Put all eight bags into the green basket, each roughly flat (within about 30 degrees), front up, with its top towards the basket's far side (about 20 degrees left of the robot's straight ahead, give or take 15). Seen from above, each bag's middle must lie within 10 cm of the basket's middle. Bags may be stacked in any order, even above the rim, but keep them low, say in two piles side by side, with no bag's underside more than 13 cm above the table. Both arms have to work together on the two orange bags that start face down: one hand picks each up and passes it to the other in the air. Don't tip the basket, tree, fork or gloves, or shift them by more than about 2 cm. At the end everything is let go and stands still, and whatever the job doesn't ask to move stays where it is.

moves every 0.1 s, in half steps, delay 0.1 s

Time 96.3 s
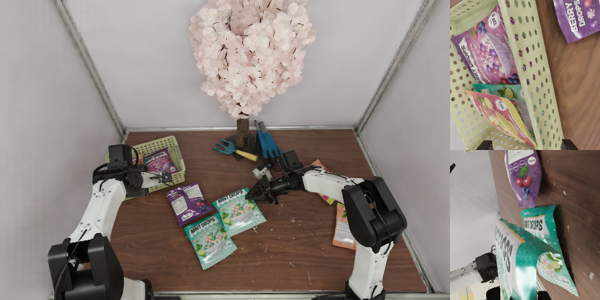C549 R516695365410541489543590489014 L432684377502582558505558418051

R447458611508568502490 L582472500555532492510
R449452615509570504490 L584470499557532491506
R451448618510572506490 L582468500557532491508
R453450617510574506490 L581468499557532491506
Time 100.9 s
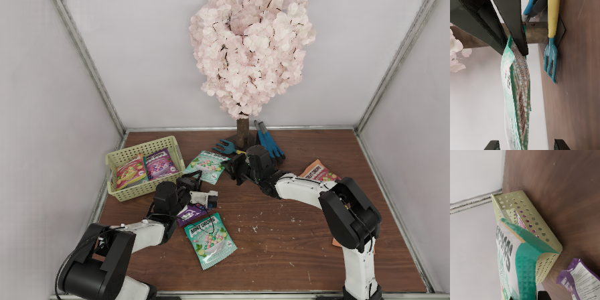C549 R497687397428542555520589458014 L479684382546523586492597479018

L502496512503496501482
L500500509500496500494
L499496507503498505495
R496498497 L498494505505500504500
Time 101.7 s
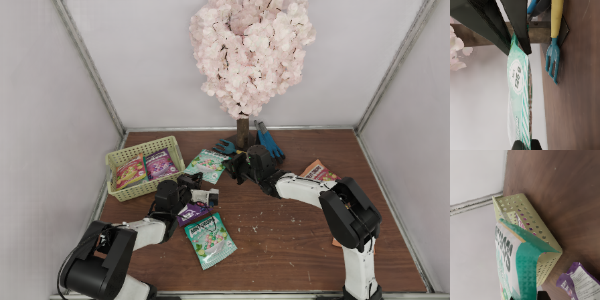C549 R497687398429542556521589460013 L479684384545523586494597478005

R496502493
R496502493
R496502493
R498502492497498499528
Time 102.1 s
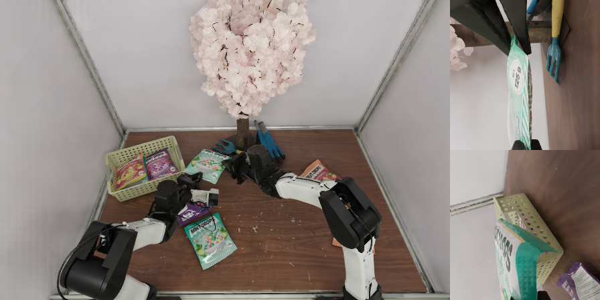C549 R497687398429542556520589460013 L479683384545522586493597479005

R501502490497498499528
R516492480499498498521
R538486477 L504494498498500492496
R558478468503502494500 L491478505495494491496
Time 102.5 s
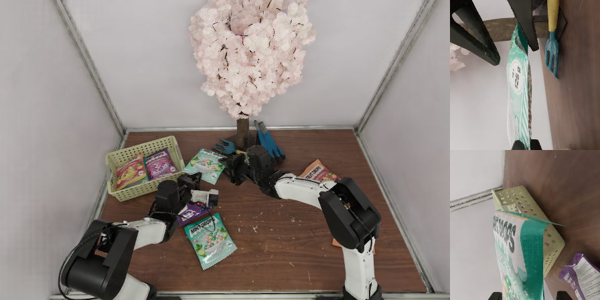C549 R496687395426541553519588457040 L478684384543523587488597480005

R569468464506502494500 L477462513491486491496
R560474467511492494500 L460440522489476492496
R551488472510484492500 L445420528489468492496
R544506476510480490500 L436424528487464493496
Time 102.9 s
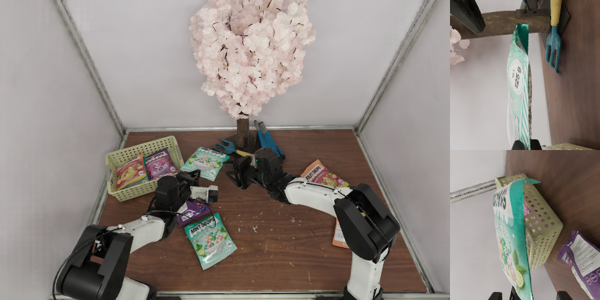C549 R500681388423540551518589458040 L477680386539525589490597477005

R535516467512470489500 L425442530481460494496
R530516459514462488500 L421460527475458496496
R526510465515466490500 L433476519477466496496
R526510460518460490500 L432480517479464495496
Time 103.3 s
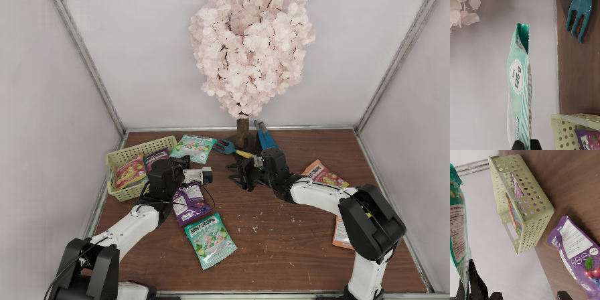C549 R502683383416539538525590463040 L466667393521530593495595471005

R527512453518454490500 L432480517479462495496
R527514446518448490500 L424478524481458494496
R527516442518444492500 L418480529482456496496
R525514441518442492500 L414502531479454495496
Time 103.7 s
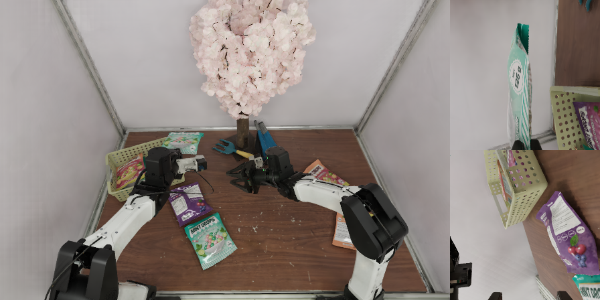C549 R503684378411539522532590472040 L459663397507535593499594465005

R521510443519440494500 L413522529477452496496
R520514445520440496500 L414534527477452496496
R524528444515442494500 L418534525479454495496
R525540454510458492500 L437522514485464494496
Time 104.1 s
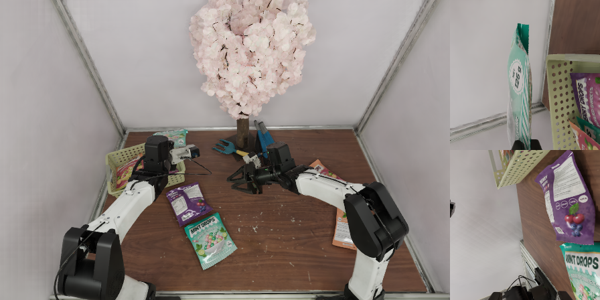C549 R504681369407538497538592493040 L447666403486546588507589455005

R527542453507460492500 L444516510490468494496
R527538458506462494500 L450514509493470495496
R525530463506462494500 L450514514493472495496
R526532460506464494500 L457510510495476496496
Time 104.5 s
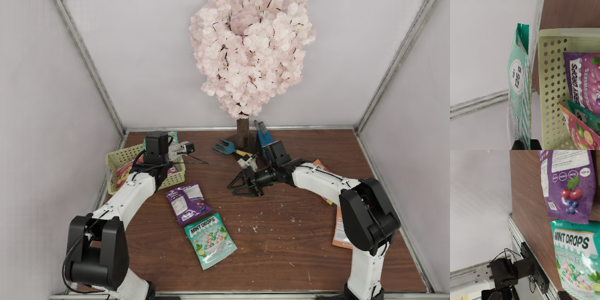C549 R504683364410539481540592504040 L441670406475550583513587452005

R530532459504466495500 L465506503497480495496
R530530459504468495500 L475500500500484496496
R527528462502472495500 L480496502500488496496
R525526463500474496500 L482496501500490496496
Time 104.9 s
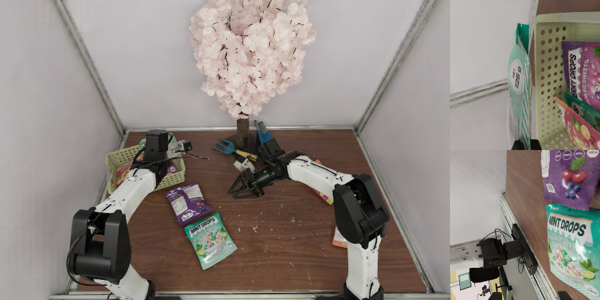C549 R505684361414541469539591513040 L438671406471551581515586451005

R526524465500474496500 L484496500500492496496
R526524465500474496500 L484496500500492496496
R525522470498480496500 L484496500500492496496
R524520473496486497500 L487496501501492497496
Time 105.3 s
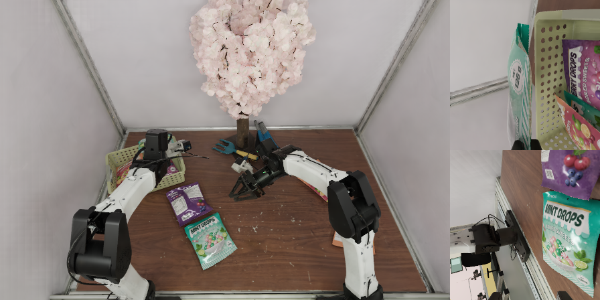C549 R506685358418543462539590519040 L437671407470552580517585451005

R521518477496490497500 L493498499
R518516483495494498500
R516516487495496498500
R515516490495496498500
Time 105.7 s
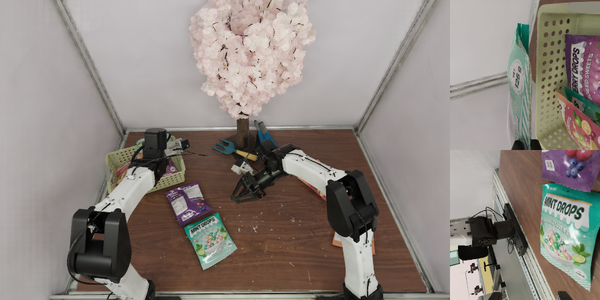C549 R507686357419543460538590521040 L436671406468552579519585451005

R513516491495496498500
R511512491
R506506494
R504498498
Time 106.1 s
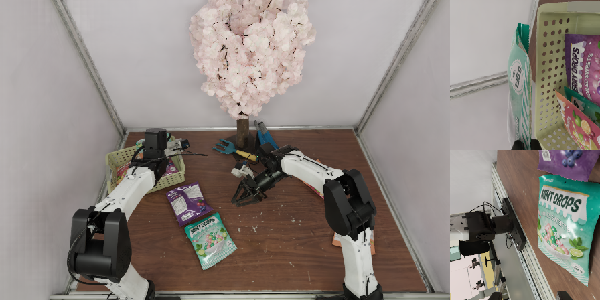C549 R508688355421543457538590520040 L436670406468552579519585451005

hold
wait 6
R497510499 L500512500501502502496
R495522498 L501524502501504506496
R488546495501502497500 L499550503500506509496
